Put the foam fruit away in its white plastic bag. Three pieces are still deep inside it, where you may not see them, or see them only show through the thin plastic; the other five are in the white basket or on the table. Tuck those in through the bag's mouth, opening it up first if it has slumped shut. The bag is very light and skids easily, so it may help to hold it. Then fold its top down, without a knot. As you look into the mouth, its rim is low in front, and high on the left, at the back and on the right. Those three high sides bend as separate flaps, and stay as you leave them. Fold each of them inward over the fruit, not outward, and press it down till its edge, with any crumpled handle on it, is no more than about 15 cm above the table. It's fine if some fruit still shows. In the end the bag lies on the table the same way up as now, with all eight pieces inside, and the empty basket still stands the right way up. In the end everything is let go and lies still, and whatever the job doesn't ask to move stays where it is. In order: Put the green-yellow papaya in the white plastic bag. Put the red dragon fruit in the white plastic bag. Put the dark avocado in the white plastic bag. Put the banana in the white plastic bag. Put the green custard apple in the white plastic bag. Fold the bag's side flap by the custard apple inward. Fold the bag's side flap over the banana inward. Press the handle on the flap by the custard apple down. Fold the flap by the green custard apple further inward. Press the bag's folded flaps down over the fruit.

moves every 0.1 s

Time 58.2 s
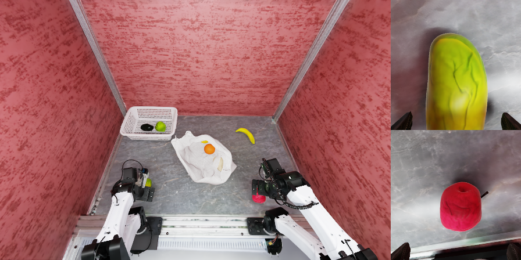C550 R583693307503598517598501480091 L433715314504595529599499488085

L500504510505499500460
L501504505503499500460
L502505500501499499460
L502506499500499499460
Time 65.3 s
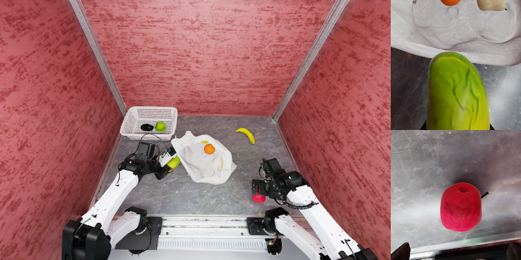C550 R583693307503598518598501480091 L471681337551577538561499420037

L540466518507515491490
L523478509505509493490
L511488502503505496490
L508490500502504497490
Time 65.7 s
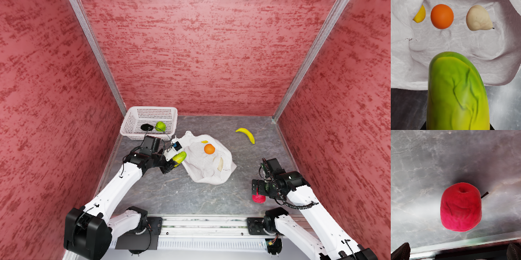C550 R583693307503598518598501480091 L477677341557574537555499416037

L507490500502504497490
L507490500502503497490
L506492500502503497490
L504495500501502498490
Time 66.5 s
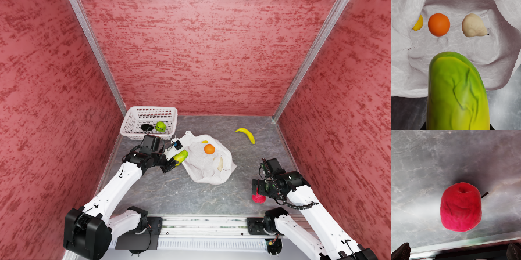C550 R583693307503598518598501480091 L479674341560571536552499415037

hold
hold
R501507501 L511510505501501499490
R503515502 L521519511502502498490
R504522502 L530528515503502497490
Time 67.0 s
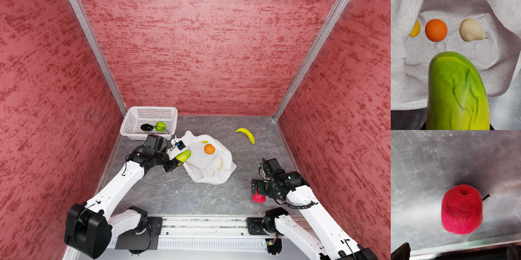C550 R583694308502598518598501480091 L484676342563570535549500413037

R504522500 L521526513
R503520502 L521524517503497497490
R502519503 L523521521505496497490
R502522503 L528528522505497496490
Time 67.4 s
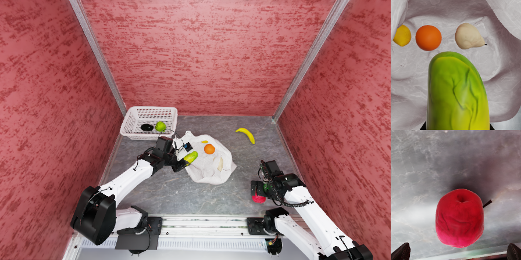C550 R584700308503598518598501479091 L493683346566567534545500411037

R502519501 L519524518503496497490
R501517502 L518522520504496497490
R501517502 L520520523506496496490
R502520502 L526527524506497496490
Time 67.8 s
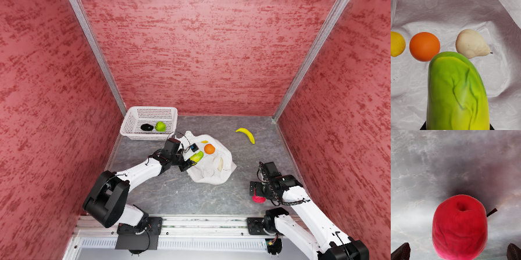C550 R584704309503598518598501479091 L501691351569564535544501410037

R502517500 L518524518504496497490
R502516501 L518522520505495497490
R501516502 L519520523507495496490
R501519501 L524527525507495495490
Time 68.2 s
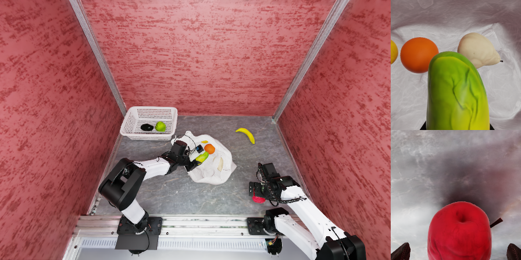C550 R584707310503598518598501479091 L508698355570561536544502410037

R501516499 L516519520505495496490
R501516500 L518512523505495496490
R501518501 L523507528506495496490
R501518500 L522507526505496497490
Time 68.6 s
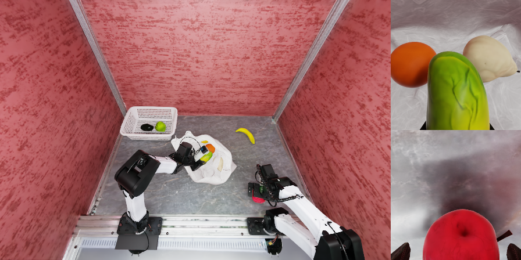C550 R584711311503598518598501480091 L514705360572558538544503410037

R502513499 L522513523503496498490
R501507500 L521514522502495499490
R501505499501500500460 L516510519502495499490
R501505497500499500460 L507506512501495500490
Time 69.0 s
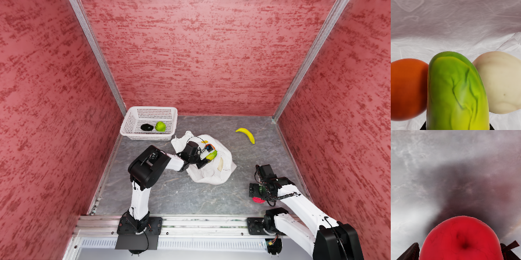C550 R584714311503598517598501479073 L523710365573557539544505410037

R502505496500500500460 L498502506500495500490
R502505496499500500460 L497501506500495500490
R501504496499500500460 L497501506500496500490
R501503496498500499460 L497501506501496500490
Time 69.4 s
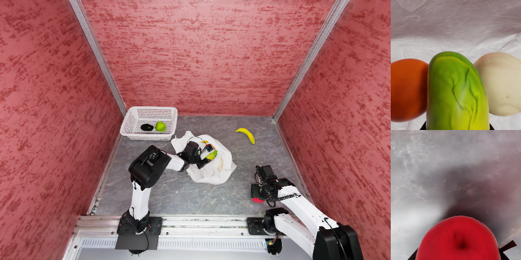C550 R584715311502598519598502480057 L523710366572556540545505411037

R501502496 L497501505501496500526
R501502496 L498502503500497500526
R502501497 L498503501499498501522
R502501497 L498504499
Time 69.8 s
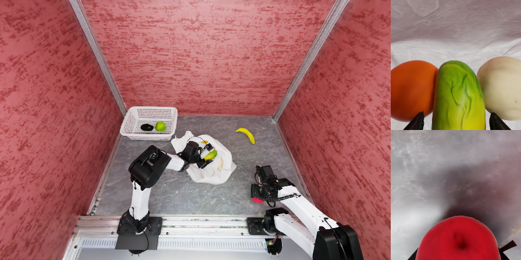C550 R584715311502598519598502480057 L523709368571555543548506412061

R502501497 L499504498
R501501497 L499504498
R501501498 L499504497
L499504498
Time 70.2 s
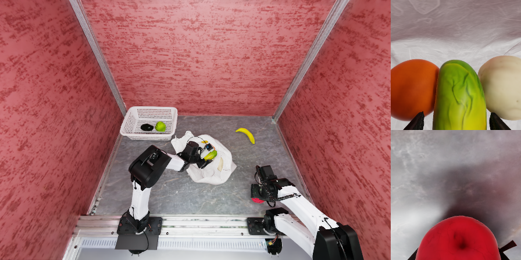C550 R584715311502598519598502480057 L523710368571556543548506413061

R501499498 L490493492
R501497499500500500490 L481482486497501502500
R501496499 L472472481496501503500
R501497498 L478469484
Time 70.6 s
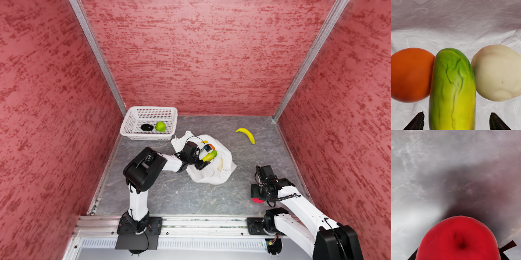C550 R584715311502598519598501480057 L519706364569559541549504413061

R499478497502498499490 L470464480498501502500
R498459497505497499490 L460467471495502504500
R487449498507496499490 L449465461493502505500
R475447502510495500490 L447459460493502505500
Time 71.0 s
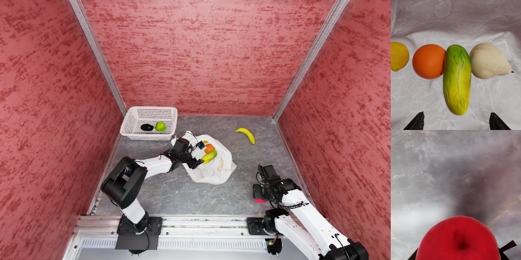C550 R582705309503597523599501485057 L507693359567561542550503414061

R469459499507497500490 L452467461493503505500
R471469497506502500490 L457479462491504506500
R472472499507505501490 L460488464490504506500
R480478504507507502490 L472495471491504505500
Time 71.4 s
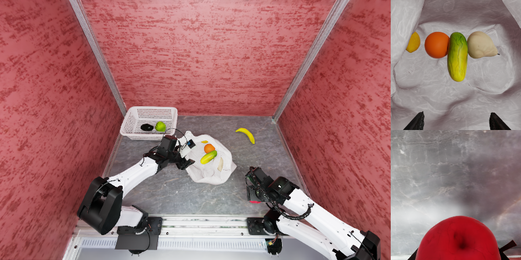C550 R573697306503596526600499495057 L494684351564566539551501414061

R477477506508508503490 L472488476495505505513
R472477506508507503490 L470481479498505506513
R463473505509503503490 L464473481501505506507
R470477507508504505490 L474476483502505504500
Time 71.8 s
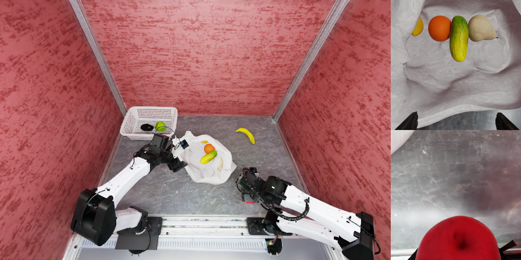C550 R565693305504596529600497495057 L484679347560571537551502414074

R471477507509506505490 L473480484502506505500
R467476505509505505490 L468484486501506507500
R459473505510502505490 L462481489502505508500
R455471505510502506490 L462480496503506508500
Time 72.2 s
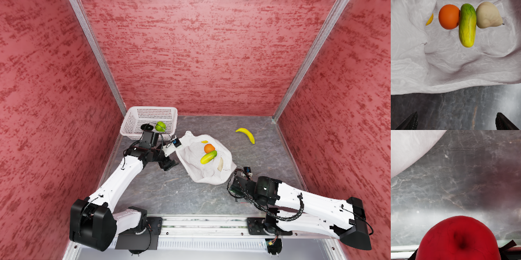C550 R556689304505594534600496496057 L473675347554575538551507414074

R455472504510503505490 L464484501503507509500
R459473504510503506490 L469490503502507508500
R460474506510502506490 L474499511501507508500
R463476508509502505490 L477503517501507508500
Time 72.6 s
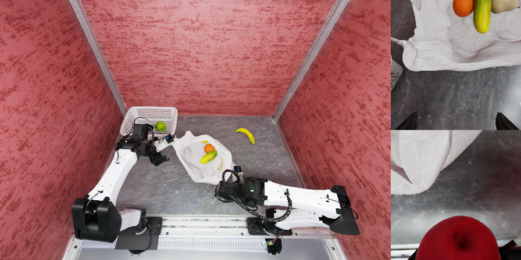C550 R544684304504592540600497497057 L463672352548579539548514413074

R461476509509501504490 L476503526503507508500
R460477511510501505490 L475502530504506509500
R461478513511501505490 L474502532504505509500
R462479515512501505490 L474502533504504510500
